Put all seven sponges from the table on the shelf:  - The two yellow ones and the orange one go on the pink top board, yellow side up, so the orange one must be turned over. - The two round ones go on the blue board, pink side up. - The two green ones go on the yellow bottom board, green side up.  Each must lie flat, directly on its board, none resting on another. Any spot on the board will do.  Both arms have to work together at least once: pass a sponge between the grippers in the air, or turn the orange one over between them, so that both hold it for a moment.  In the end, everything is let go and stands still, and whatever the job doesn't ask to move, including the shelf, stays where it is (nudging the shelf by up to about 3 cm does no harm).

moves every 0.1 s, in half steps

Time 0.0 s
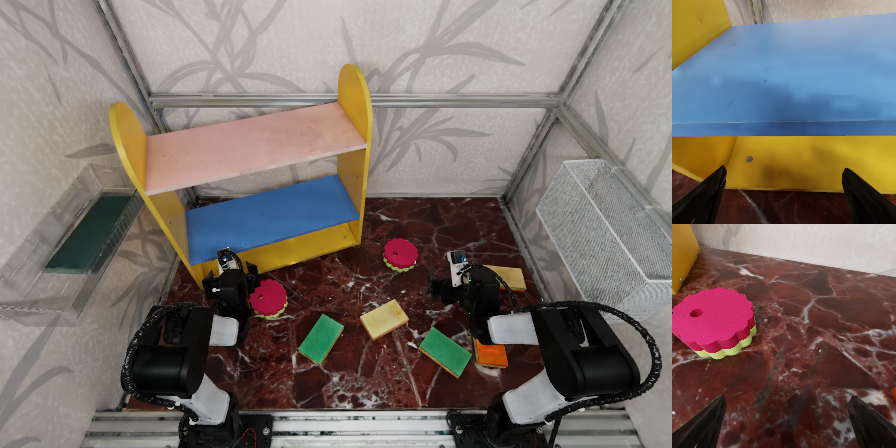C550 R580708378487549586598493519094 L425699377463536585592508537094

R505508487489502500500
R511518476477504498500
R521518452462506499500
R528512438452510498500
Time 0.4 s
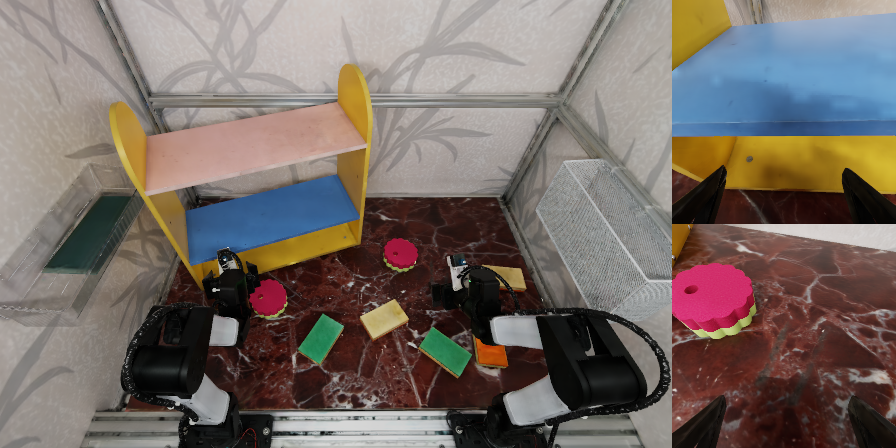C550 R581711373488559580598494519094 L425699377463536585592508537094

R537498420445514500500
R539496401439516500500
R542494386434518502500
R544492380432520501500
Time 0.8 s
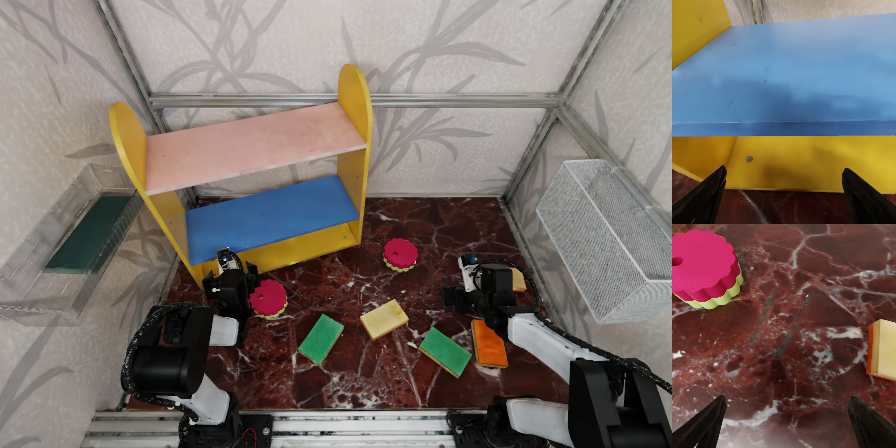C550 R587706362493576565599497513094 L425699377463536585592508537094

R549484377431522503500
R552478376431524503500
R556474384437526503500
R555472392444526504500
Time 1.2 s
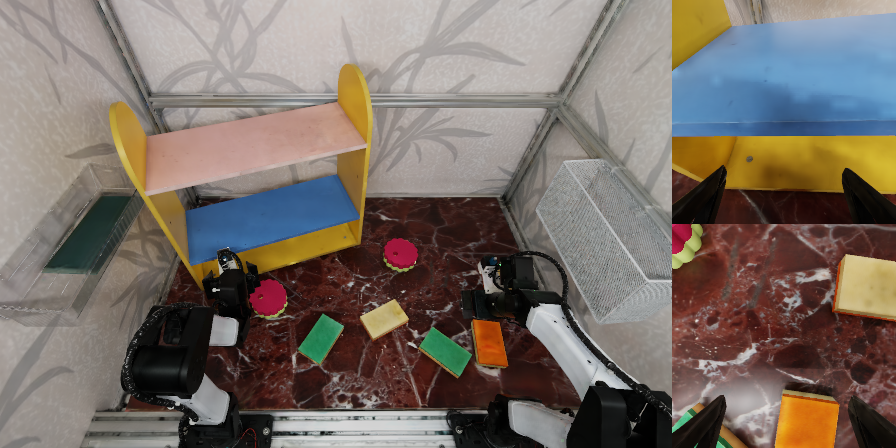C550 R597701349500591543600500501094 L425699377463536585592508537094

R553478415457522502500
R550482437468520501500
R538506465481514500500
R531526485490510499500
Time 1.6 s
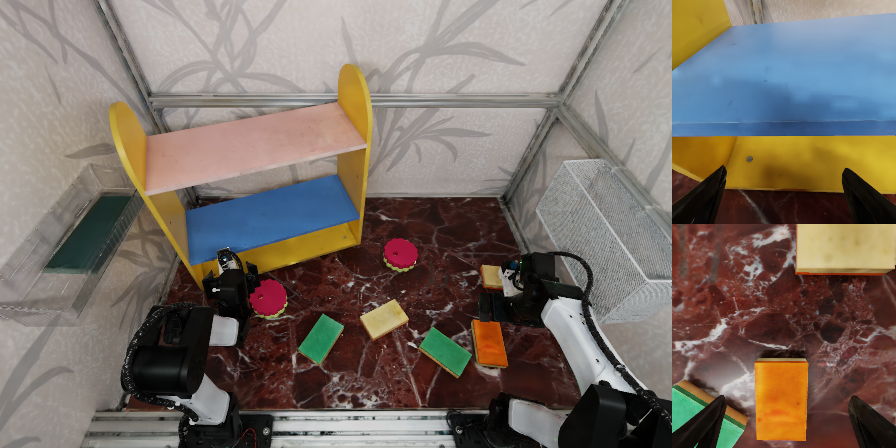C550 R605699342504595531599500488094 L425699377463536585592508537094

R513546481487504502500
R502562471482500502500
R497546473484498503500
R498526482491498501500
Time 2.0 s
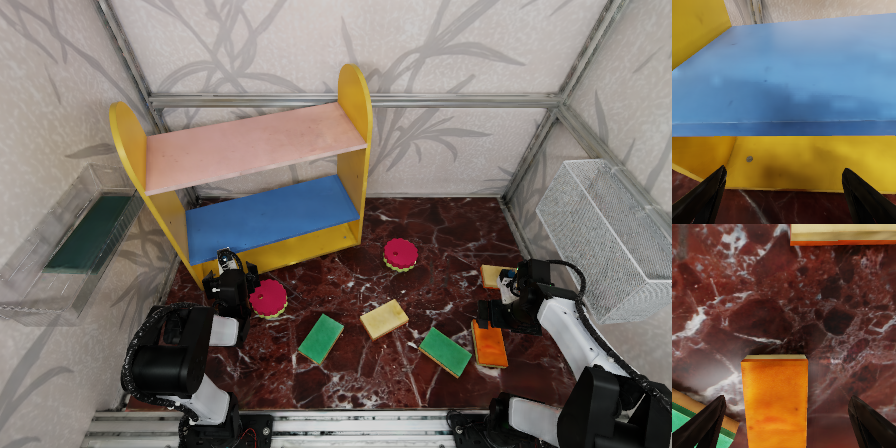C550 R606706339504597524599500487094 L425699377463536585592508537094

R501508492
R501506492
R500506487
R500506487
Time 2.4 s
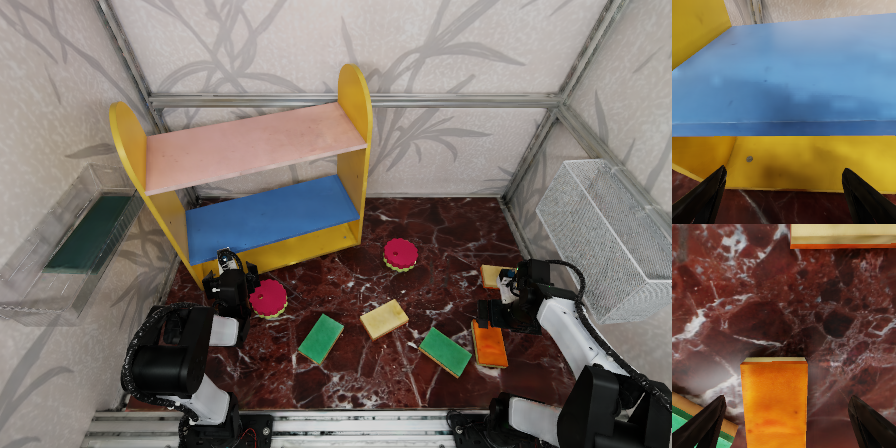C550 R606707339504597525599500487094 L425699377463536585592508537094

R500506487
R500504489
R497502490
R498500493
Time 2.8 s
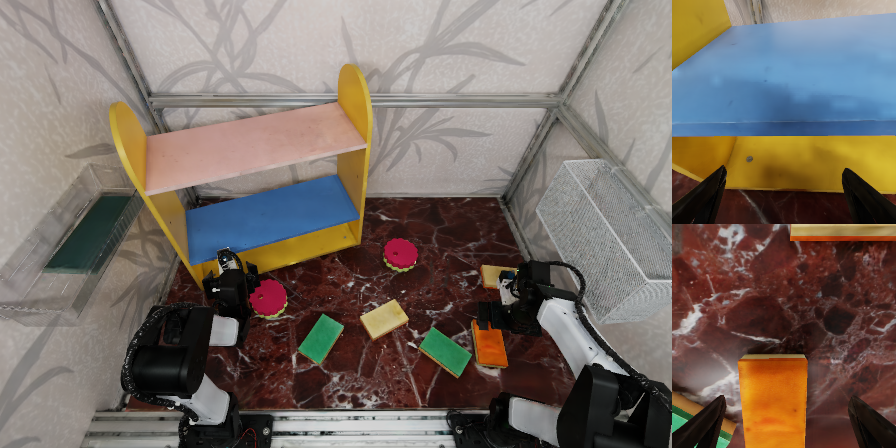C550 R606707338504597524599499487094 L425699377463536585592508537094

R499500496
hold
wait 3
R490512509
R484528516504502499500
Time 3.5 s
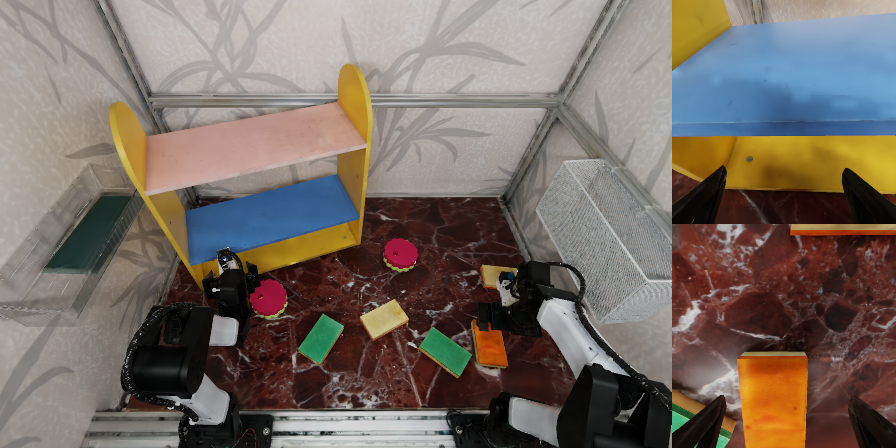C550 R605708338503597523599499488094 L425699377463536585592508537094

R481542517
R484548520504502499500
R492542523506502500500
R496534524506502500500
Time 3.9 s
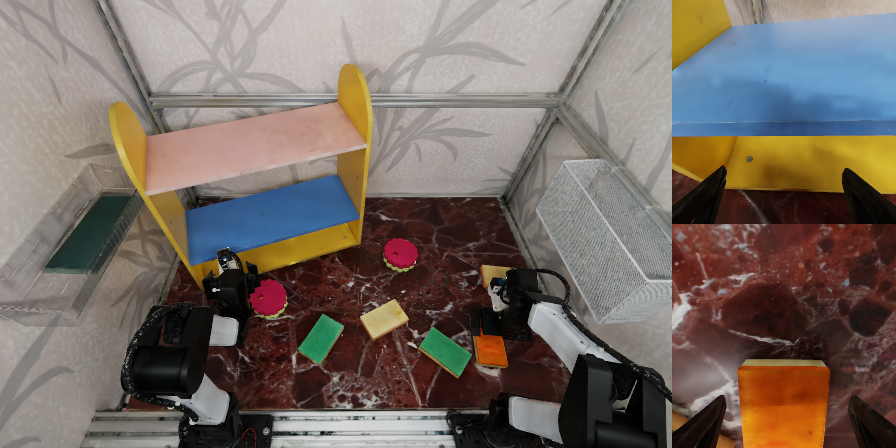C550 R603715338503597522599500489094 L425699377463536585592508537094

R496526518504502499500
R496524511502502501500
R495516509
R497512508
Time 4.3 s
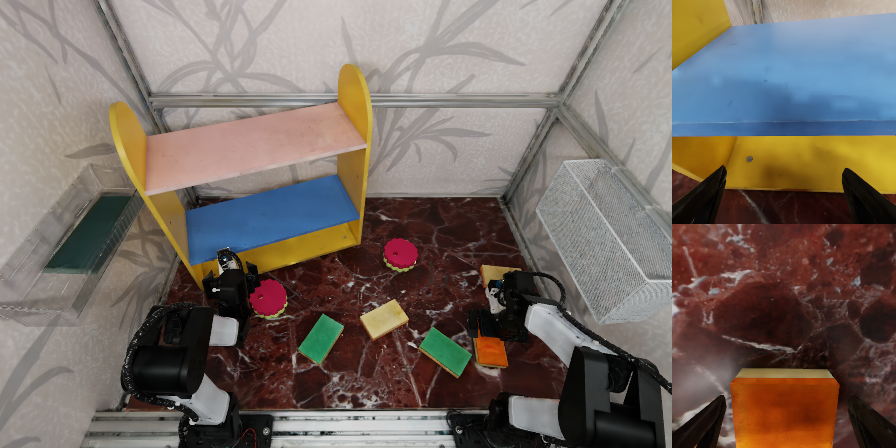C550 R603718338503597522599500489094 L425699377463536585592508537094

R497506509
R497504508
R497504508
R496506505
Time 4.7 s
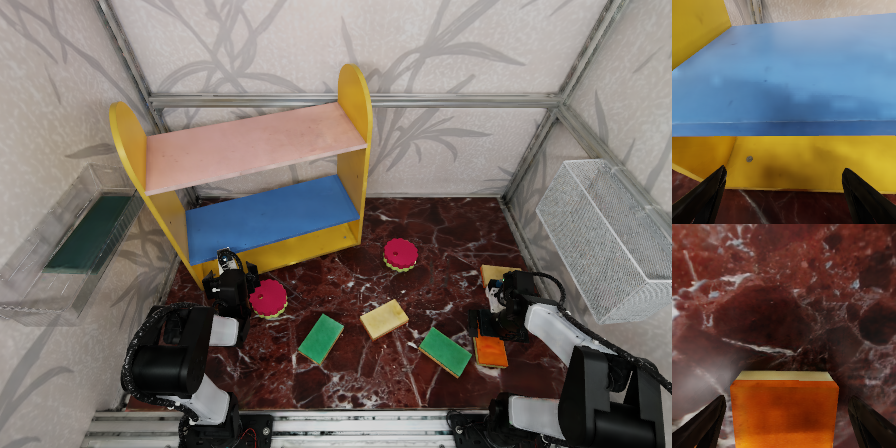C550 R603718338503597523599500489094 L425699377463536585592508537094

R496504505
R499502504
hold
hold
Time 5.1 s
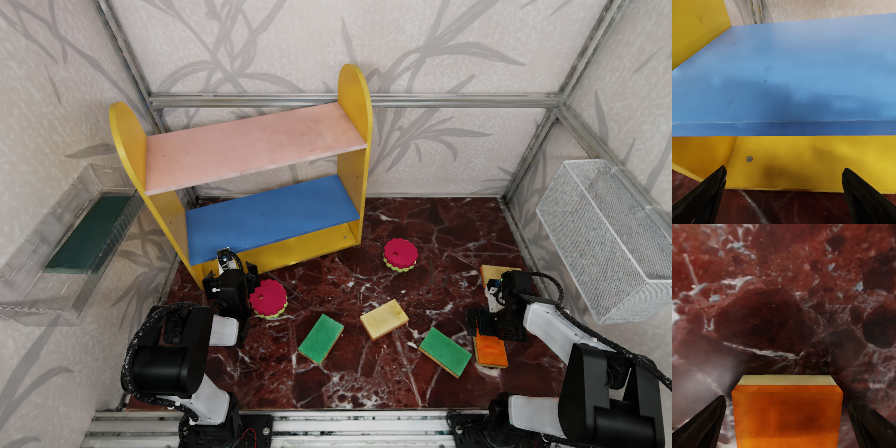C550 R603719339503597523599500488094 L425699377463536585592508537094

hold
hold
R500500500498500499460 L512500496500502494500
R500502500498500499460 L525502490501506485500
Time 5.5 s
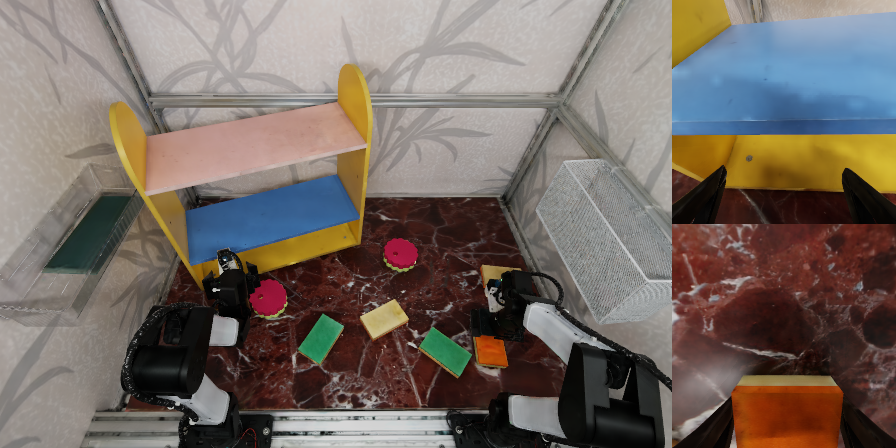C550 R603719339503597523599500488067 L425699376463537585593507537094

R500500500500500500469 L543500479501510473500
R499498502500500500487 L558492474502512465500
R499490497498500499487 L573484466503514455500
R497480490496500501487 L582488459501516448500
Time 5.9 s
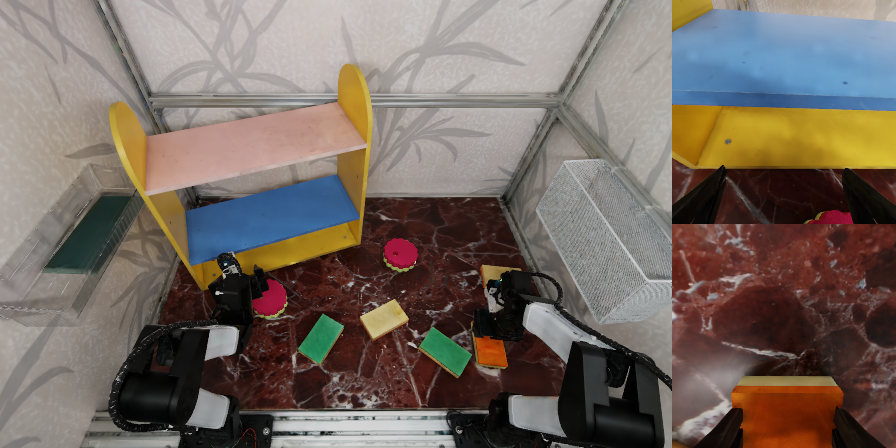C550 R602719338503598522599500488058 L434697372475540588595491531094

R496462482491500501490 L587490452501516443500
R494444475489500502490 L590490449501516443500
R482416491499504510490 L590486449503516442500
R469400504505508517490 L590484449503516444500
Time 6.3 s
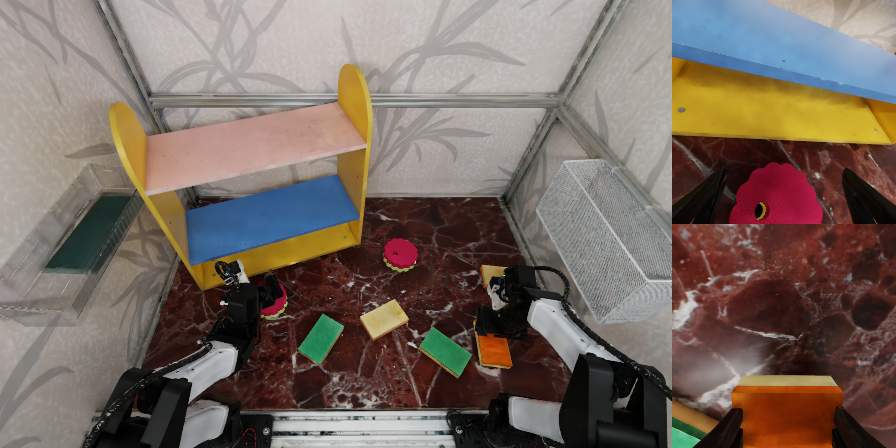C550 R602711337502598520599501487058 L448694365495541591591465521094

R441396528518510532490 L586480450503518444500
R414400546528512548490 L586474450505518444500
R385414555531512562490 L584472449505518444500
R369420560532512571490 L586470450503518444500
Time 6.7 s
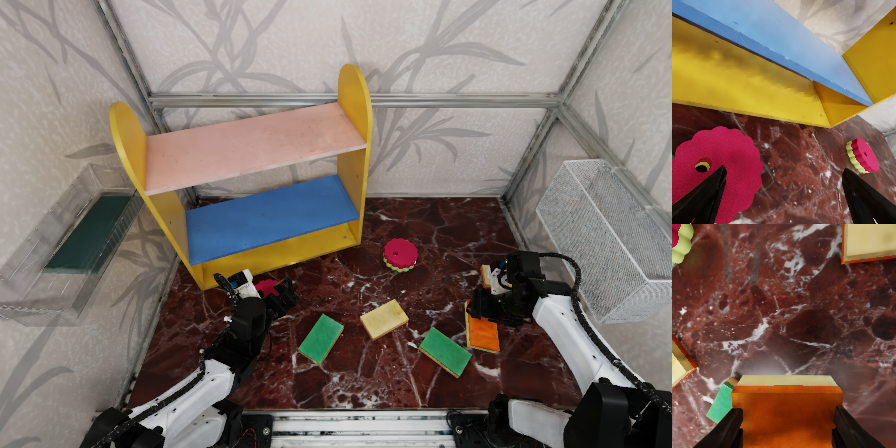C550 R590699344485594532596521483058 L462689356516536592580441509094

R357416568537510577490 L581466450503520444500
R355404576542510578490 L577462449501520443500
R354394578545508582490 L574458447501520443500
R354392572545506584490 L574454447501520443500
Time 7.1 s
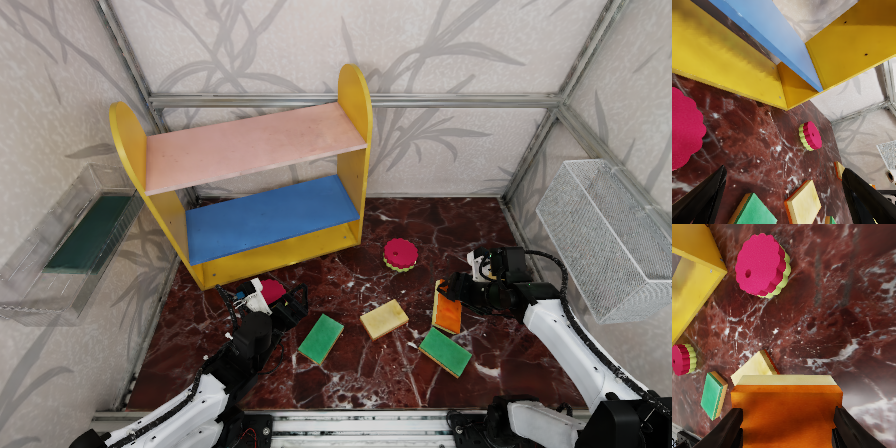C550 R569689353457577548583555486058 L476683348537527589561421498094

R360396561540504584490 L569448448503520444500
R364396554539502582490 L565442449503518442500
R378392546538500579490 L560430449507516439500
R386388541539498577490 L560422449507516437500
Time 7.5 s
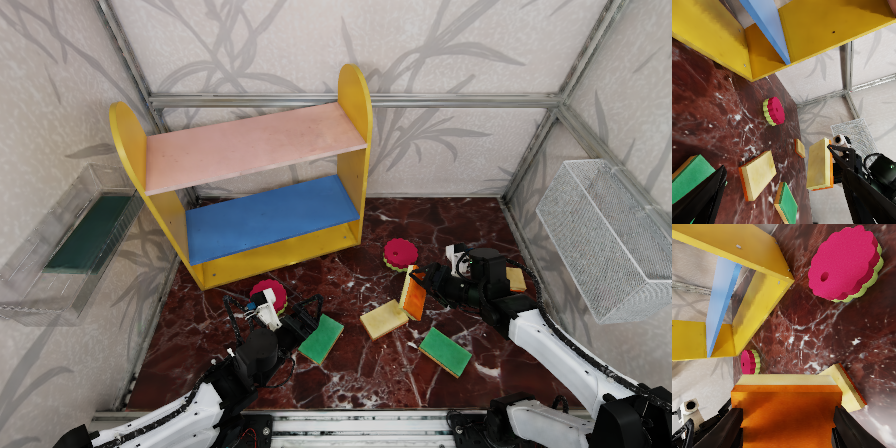C550 R549681358436552556558581492058 L488678338555517582539408492094

R398386538537496575490 L558422450507516439500
R403386534536496572490 L553422451505516443500
R408386531535496570490 L549426462503514448500
R413384529535496570490 L549436470501514456500
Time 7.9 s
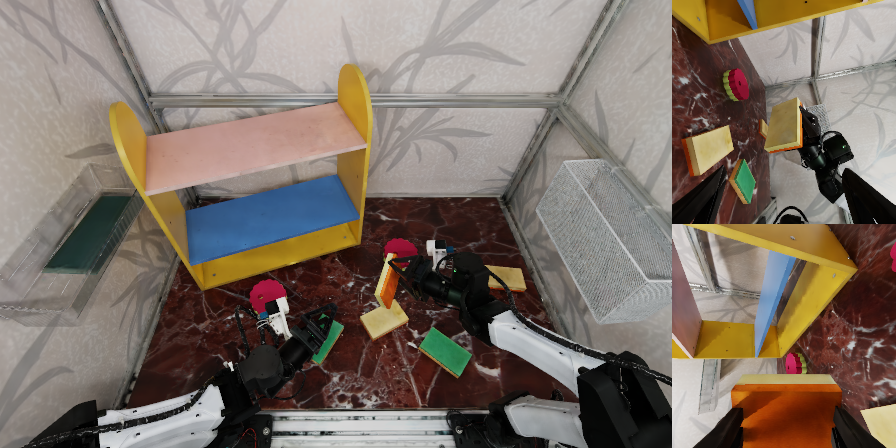C550 R532674362423526558531595499058 L499671329567503574517402489094

R425394527531500564490 L543446492501512466500
R435404522528500559490 L542446506504510472500
R446418515524500551490 L535444527506506477500
R456430512520500545490 L531438538507504479500
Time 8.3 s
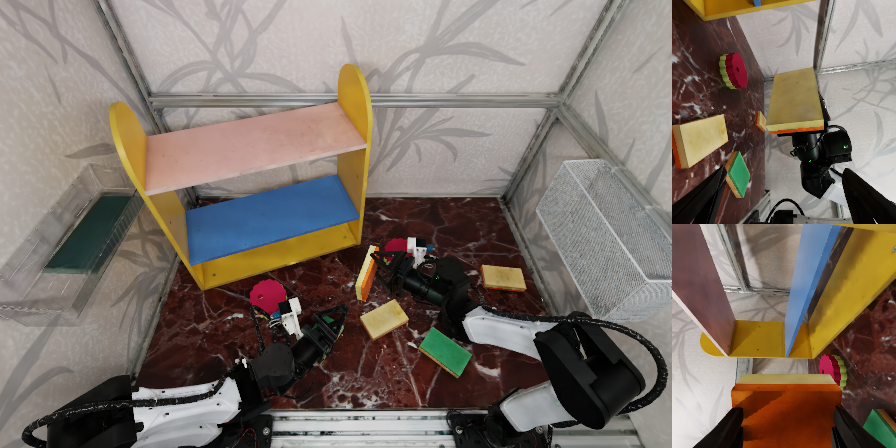C550 R520671364418507556510599502058 L504673331569504572513401493094

R465442509518500534490 L523442542509500482500
R472450507516500527490 L518450538507500486500
R485448507516502521490 L513456524507500487500
R493444508517502517490 L511456512507502487500
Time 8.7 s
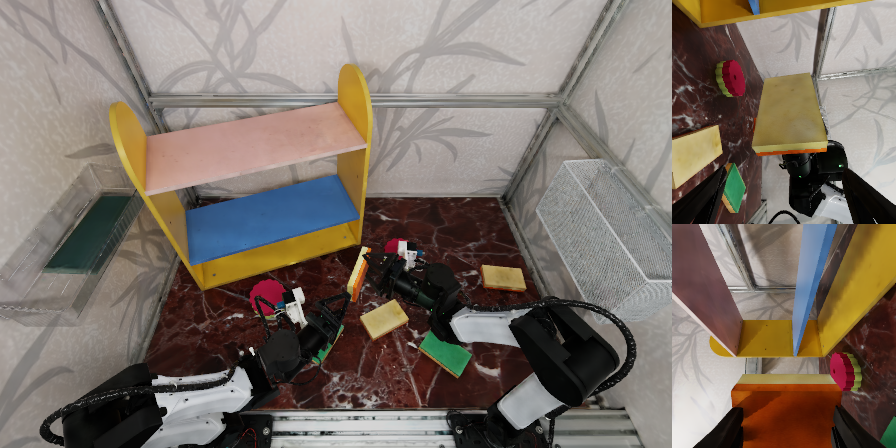C550 R516672364417502555502600500058 L506672336568504573512401494094

R499442508521504514490 L509456503508502488500
R499444508519502511490 L508458503508502488500
R497448508519502511490 L507458505508502488500
R498450506518502510490 L507458505508502488500
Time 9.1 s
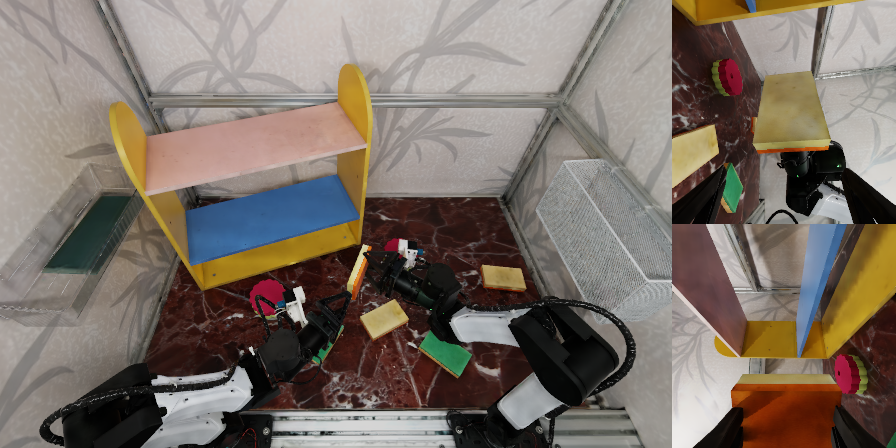C550 R516669365417498556500600502058 L506671337568502573510401493094

R498456506516502508490 L507462505508502490500
R499470504511502506490 L504476501505500493500
R499482502508500503490 L502490501
R500492500
